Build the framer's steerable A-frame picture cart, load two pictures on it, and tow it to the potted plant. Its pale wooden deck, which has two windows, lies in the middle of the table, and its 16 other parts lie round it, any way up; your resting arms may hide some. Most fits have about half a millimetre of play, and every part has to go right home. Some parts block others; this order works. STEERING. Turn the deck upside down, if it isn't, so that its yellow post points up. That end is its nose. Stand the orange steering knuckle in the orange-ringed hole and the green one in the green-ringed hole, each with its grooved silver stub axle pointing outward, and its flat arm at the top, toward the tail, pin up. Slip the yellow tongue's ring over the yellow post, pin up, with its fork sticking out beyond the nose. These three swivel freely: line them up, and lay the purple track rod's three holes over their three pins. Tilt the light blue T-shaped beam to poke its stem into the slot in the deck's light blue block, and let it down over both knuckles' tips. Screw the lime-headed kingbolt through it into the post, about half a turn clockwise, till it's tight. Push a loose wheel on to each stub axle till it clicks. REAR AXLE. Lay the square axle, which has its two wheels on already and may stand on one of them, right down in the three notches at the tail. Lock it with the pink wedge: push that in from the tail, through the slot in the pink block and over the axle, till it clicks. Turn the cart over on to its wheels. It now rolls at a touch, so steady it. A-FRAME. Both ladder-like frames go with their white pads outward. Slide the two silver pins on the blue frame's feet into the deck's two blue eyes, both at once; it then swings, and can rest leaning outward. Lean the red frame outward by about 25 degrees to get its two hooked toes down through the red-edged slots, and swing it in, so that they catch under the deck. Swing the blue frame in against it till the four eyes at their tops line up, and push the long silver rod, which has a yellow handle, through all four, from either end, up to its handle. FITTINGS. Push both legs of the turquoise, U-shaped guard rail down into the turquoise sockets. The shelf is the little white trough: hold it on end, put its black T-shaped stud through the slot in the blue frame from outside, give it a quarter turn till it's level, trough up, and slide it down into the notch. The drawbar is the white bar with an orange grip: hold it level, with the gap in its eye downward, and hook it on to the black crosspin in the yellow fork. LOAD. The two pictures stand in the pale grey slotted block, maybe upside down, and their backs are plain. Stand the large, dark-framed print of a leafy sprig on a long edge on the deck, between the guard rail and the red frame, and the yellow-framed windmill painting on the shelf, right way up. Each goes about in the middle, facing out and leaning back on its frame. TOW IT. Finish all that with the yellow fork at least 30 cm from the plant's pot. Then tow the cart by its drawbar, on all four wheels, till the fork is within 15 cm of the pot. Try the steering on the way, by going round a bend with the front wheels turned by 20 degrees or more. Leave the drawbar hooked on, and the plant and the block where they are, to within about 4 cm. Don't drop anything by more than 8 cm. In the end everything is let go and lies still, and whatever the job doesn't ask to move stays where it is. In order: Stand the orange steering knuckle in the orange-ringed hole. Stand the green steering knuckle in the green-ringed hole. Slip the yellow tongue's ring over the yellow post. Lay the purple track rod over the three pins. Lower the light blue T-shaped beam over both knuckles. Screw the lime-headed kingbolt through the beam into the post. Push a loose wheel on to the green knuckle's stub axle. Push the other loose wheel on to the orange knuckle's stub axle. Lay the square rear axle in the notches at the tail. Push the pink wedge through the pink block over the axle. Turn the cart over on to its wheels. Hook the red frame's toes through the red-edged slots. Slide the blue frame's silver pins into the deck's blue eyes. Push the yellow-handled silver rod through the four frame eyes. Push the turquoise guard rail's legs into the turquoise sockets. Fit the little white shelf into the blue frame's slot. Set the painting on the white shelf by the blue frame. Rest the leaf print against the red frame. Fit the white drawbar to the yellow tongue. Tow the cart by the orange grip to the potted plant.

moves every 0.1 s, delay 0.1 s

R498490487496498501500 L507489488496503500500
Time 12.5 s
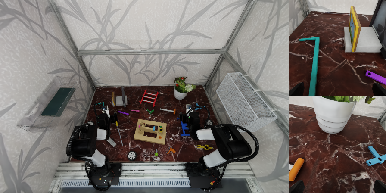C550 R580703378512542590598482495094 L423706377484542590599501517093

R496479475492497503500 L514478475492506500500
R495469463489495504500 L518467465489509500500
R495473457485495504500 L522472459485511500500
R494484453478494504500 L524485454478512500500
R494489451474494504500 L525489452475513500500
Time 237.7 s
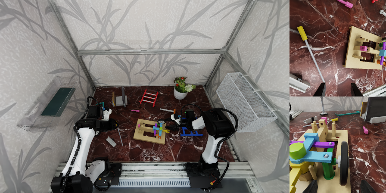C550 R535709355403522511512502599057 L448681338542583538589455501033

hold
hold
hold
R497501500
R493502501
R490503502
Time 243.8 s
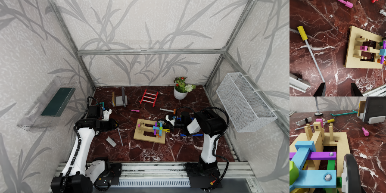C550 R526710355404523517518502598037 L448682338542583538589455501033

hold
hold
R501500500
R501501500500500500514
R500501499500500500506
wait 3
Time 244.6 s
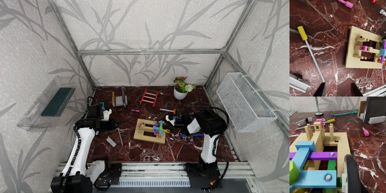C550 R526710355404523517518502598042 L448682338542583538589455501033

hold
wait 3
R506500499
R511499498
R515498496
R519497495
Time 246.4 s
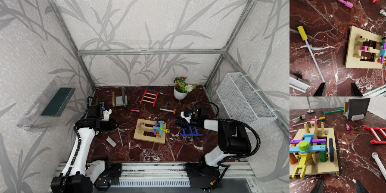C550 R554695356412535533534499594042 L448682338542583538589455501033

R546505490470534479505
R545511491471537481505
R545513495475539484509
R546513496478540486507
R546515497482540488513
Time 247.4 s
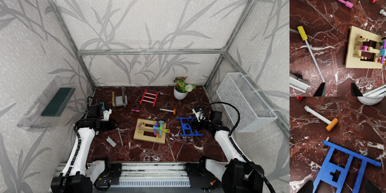C550 R583696354474573564594503535070 L448682338542583538589455501033

R548513504502545493510
R548511505505545493507
R547509505508543494514
R545508505511541494511
R549510505514544494508
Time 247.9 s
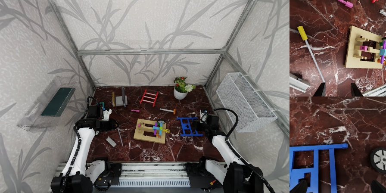C550 R599703354515572568598495483091 L448682338542583538589455501033

R551513506517547494500
R554517506522549494500
R555517506527550493500
R542502507524537493500
R529485509522525494500
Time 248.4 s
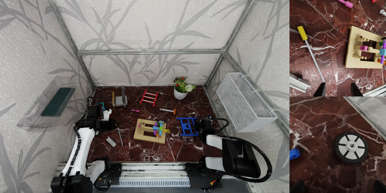C550 R614720353552565556577493437092 L448682338542583538589455501033

R517471511520514495500
R511480506512509496500
R507489501506506497500
R506493499504505497500
R504495499502504497500
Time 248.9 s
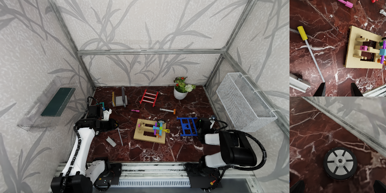C550 R618713356560553560570501429092 L448682338542583538589455501033

R503498498501503498500
R501501498
R501502498
R500503498
R499503499
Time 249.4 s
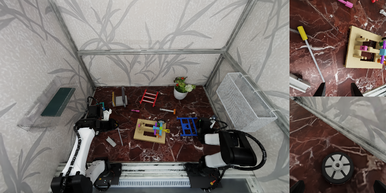C550 R619711356563550559568501427092 L448682338542583538589455501033

R499503499
R499503499
R499503499
R499503499
R499502500
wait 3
R505508506
R510513511500499501500
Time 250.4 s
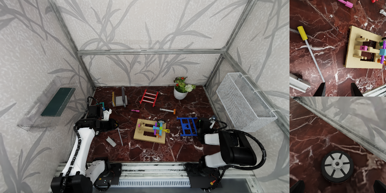C550 R619713356563552559568500427092 L448682338542583538589455501033

R510511512
R511501518505498501500
R510493524508497500500
R511494524508497499500
R509496520506497499500
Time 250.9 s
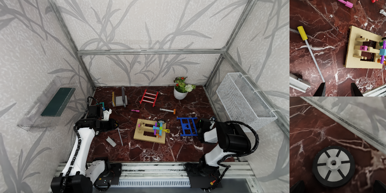C550 R622720358562555557568499427092 L448682338542583538589455501033

R507495517506497499500
R506496515504498499500
R507497514503498499500
R507498513502498500500
R507499511502498500487
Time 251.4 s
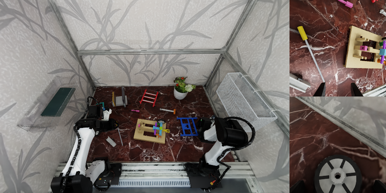C550 R624720361562552559569501427092 L448682338542583538589455501033

R505500510502498500487
R503500508501498500492
R501500507
R501500505
R501500505
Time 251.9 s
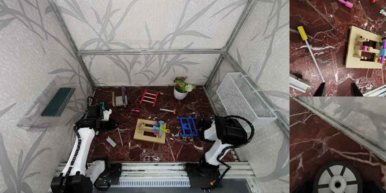C550 R626720363562551559569501427080 L448682338542583538589455501033

R501500505
R501500504
R500500502
hold
hold
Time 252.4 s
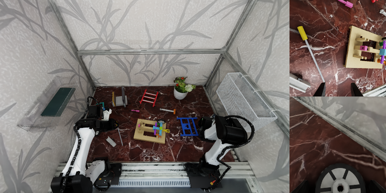C550 R626720364561551561570502428080 L448682338542583538589455501033

hold
R500500500500500500492
R500500500500500500492
R500500500500500500484
R500500500500500500484
R500500500500500500484
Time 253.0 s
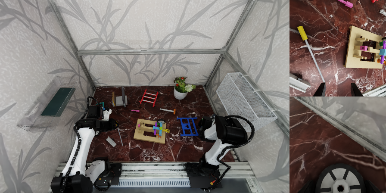C550 R626720364560552561570502429065 L448682338542583538589455501033

R500500500501500500484
R500500500501500500492
R500500500500500500492
R500500500500500500492
hold
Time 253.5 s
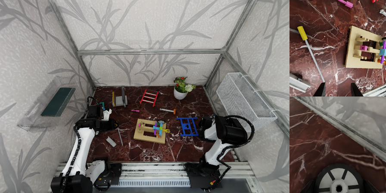C550 R626720364560552561570502429063 L448682338542583538589455501033

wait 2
R499485499
R498470498499498499490
R490465493492486493490
R482466490486475487490
R474482482479466482490
R469495476473462480490
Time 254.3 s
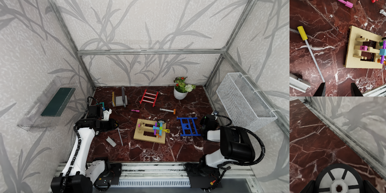C550 R623708363555549567579495439063 L448682338542583538589455501033

R467500475473460477490
R466498477475458476490
R465499476476457474490
R464501474477457474490
R462503473479457473490
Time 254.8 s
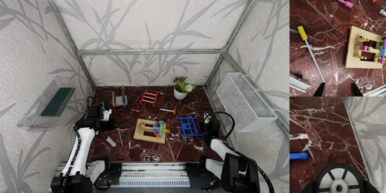C550 R611702355534555576590457491063 L448682338542583538589455501033

R461506472480456473490
R460508471481456472490
R460508471483456472490
R458507472485455472490
R458505473487455472490
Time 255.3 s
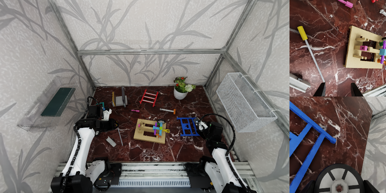C550 R599701346516561578566435537063 L448682338542583538589455501033

R461502476490458474490
R464499478493461476490
R468497480495464477490 L525498501501511503500
R470496482497465478490 L551496502502522507500
R468496481499465477490 L570495504504530510500
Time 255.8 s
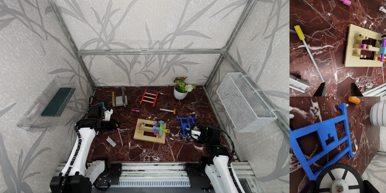C550 R585702337496568574513427568063 L456682336544584531590457489033

R467495481500463477490 L571492511507530510500
R464495479502461476490 L567493514509529510500
R466495480503461474490 L566495515510529510500
R467495480505462474490 L567498514511531510507
R469496482506464475490 L568500513511534510507
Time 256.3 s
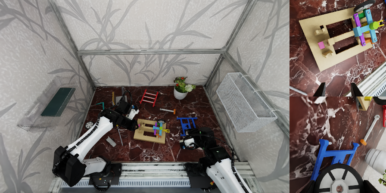C550 R569702329477572566458432559063 L486682336543589513578470446036

R473495485508467477490 L566503512511536509506
R474496488508469478490 L563505510511538509500
R472497489508473480490 L558508506511539509500
R467497489509475482490 L554511503511541510500
R463495491509484489490 L548514502510542510507
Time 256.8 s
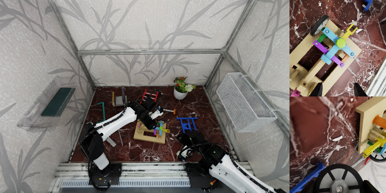C550 R555705321467577555420446527063 L514684339539592504543485411042

R461493495508493495490 L544516502510543510507
R457491498507501500490 L539521501509543510500
R452491500507506504490 L536525500509544510500
R445491500507508506490 L527539500507534509500
R440491500506509508490 L518550501504524507500
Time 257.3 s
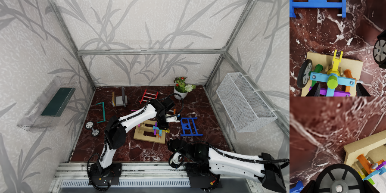C550 R538708315469580552411457514063 L534691341530595497493499400048

R443491506506509509490 L506540501502513505500
R449493510505508510490 L503525504501506502500
R469493518505506510490 L501512503501503501500
R484496522504504508490 L501508503
R493494518504503506490 L499508502
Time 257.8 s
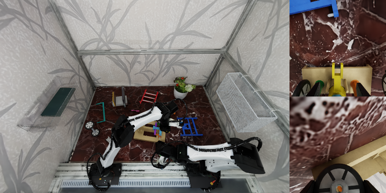C550 R522710317469577556414453518063 L535699341527596495482500402048

R497496511503501504490 L499508501
R499499502 L499508501
L499508500
L498506500
R502500499 L499503500
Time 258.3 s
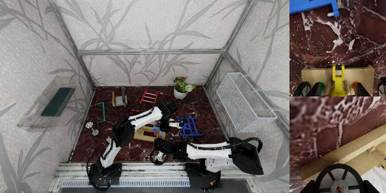C550 R521709321468575558416449519063 L536701341526596495481500402048

hold
hold
hold
R500498500
R500498500
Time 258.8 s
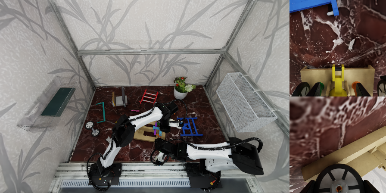C550 R521710321468575558416450518063 L535701341526597495481500402048

hold
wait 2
L501505500
L503511500
L504515499
L505515500
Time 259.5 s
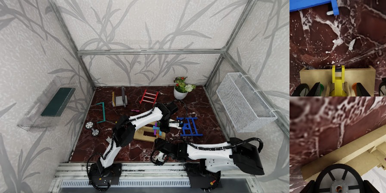C550 R521710321468575558416449518063 L535704341525597494481499402048

L505512500
L505506500
L505505499
L505505498
L505507498
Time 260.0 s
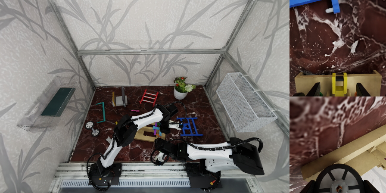C550 R521709321468575558416449518063 L536707341525597495481500402048

L505508498500500500493
L504507499500499500493
L503504499500499500488
L502501499500499500492
L502500499
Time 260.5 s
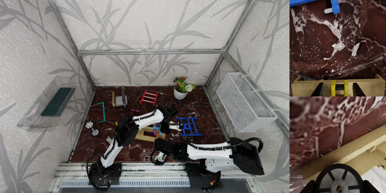C550 R521709321468575558416449518063 L537710341525597494481499402036

L502500499
L502500499
L502499499
L502499499
L502498500
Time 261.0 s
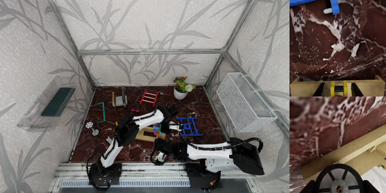C550 R521709321468575558416449518063 L537710341525597494481499402034

hold
L501498501
L501498501
L501498501
L501498501
L501498501
L501498501
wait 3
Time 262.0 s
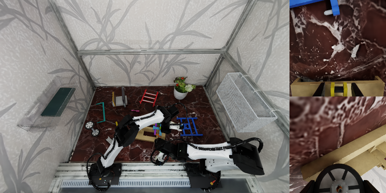C550 R521709321468575558416449518063 L538710341525597495481499402034

hold
L500500500500500500493
L500500500500500500493
L500500500500500500486
L500500500500500500486
L500500500500500500486
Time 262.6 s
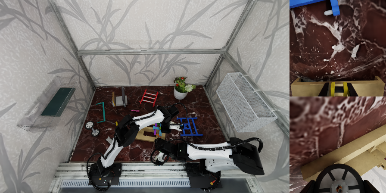C550 R521709321468575558416449518063 L538710341525597495481499402021

L500500500500500500489
L500500500500500500493
L499500500500500500493
L500500500500500500493
hold
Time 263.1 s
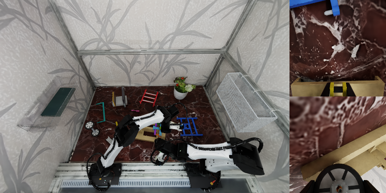C550 R521709321468575558416449518063 L538710341525597495481499402018

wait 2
R500500502
R500499503
R500499505500501500490
R500498506
R500498505
R499498505
R499498504
R498498503
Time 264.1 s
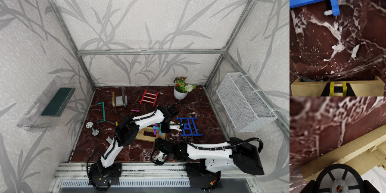C550 R521709321468575558415450518063 L538710341525597495481499402018

R498498503
R498498503
R498498502
R497498501
R497498500
R497498500
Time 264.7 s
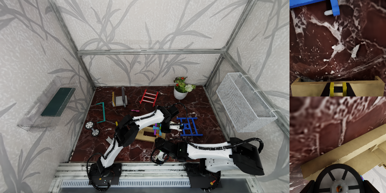C550 R522709322468575558416450518063 L538710341525597495481499402018

R497498501
hold
hold
hold
hold
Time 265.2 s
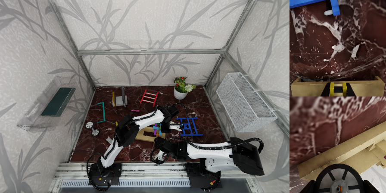C550 R521709322468575558416449518063 L538710341525597495481499402018

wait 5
R501500501501501500490
R501500503
R502500504
R502500505
R501499505
R500499504
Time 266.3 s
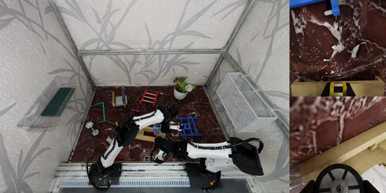C550 R521709323469575559416450519063 L538710341525597495482499402019

R500499504
R499499504
R499500505
R499500505
R500500505
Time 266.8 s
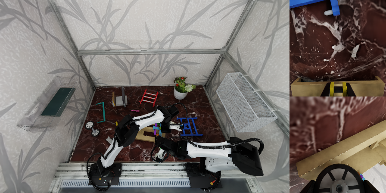C550 R522709324469575559416450519063 L538710341525597495482499402019

R500500504
R500500504
R500500504
R501500504
R501500503
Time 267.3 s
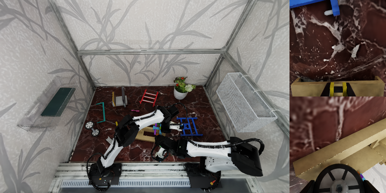C550 R522709326468575558416450519063 L538710341525597495482499402019

R500500502
R500500502
R500500502
R500500502
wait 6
L500500500500500500516
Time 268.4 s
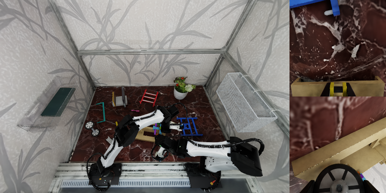C550 R522709326468575559416449519063 L538710341525597495482499402019

L500500499500500500516
L500500499500500500511
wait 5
R501500499 L497490501
R501500498499500499490 L494481501
R501500498499500499514 L492471502
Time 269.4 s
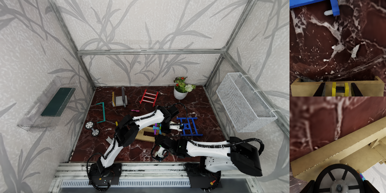C550 R522709326468574559416449519063 L537710340525597494481499402033

R501500498499500499514 L492462503
R501500498499499499511 L486450502500497497500
R501500498 L479441503500493496500
R504493492 L458435502497481493500
R507486486 L443434501495469489500
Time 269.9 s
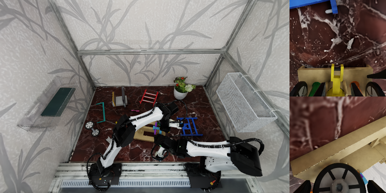C550 R522709327468574559416449519075 L534699341525597495485498401033

R510478482 L428443498492460487500
R510474479 L427452497491455486500
R512465482493504504500 L433462499491454485500
R514457485487507509500 L436470499491453484500
R514456492478511517500 L436476499491453484500
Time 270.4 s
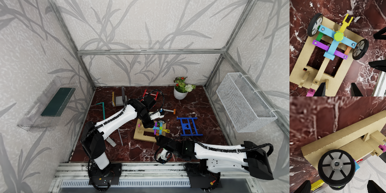C550 R525696321465574558419445520075 L500680340537593505540489409033

R513463494470513522500 L435480499491453483500
R512477495465514524495 L435485499492454483500
R507486490463512526495 L434491499492455483500
R502492487463510529494 L435498498492455484500
R499492487463510532500 L435503498492456484500
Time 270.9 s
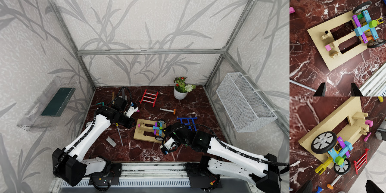C550 R531685324454577543447437556070 L470676339543587523583471453033

R496495488464509533492 L435512497493457484500
R495502487465509534493 L435519497493458484500
R493510487464509535493 L460514497496473488500
R492512489465509537500 L486504500499488492500
R492515493466510538494 L504496502503499495500
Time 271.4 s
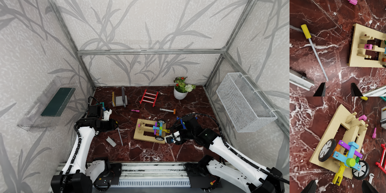C550 R534688325436571528481450585060 L447683337539585536591458501033

R491517495467510539500 L505495502503500496500
R491522497469510539500 L504496501503500497500
R491524500472510539500 L503497501503501498500
R489520501479507533500 L502497501503501498500
R486511505487504528500
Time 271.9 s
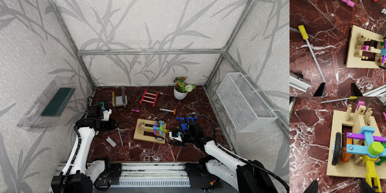C550 R536706324417553519517491598056 L448682338541583537589455501033

R478493509498501521500
R473484512505499516500
R477478509508497512500
R486482506506498509500
R494487504503499506500
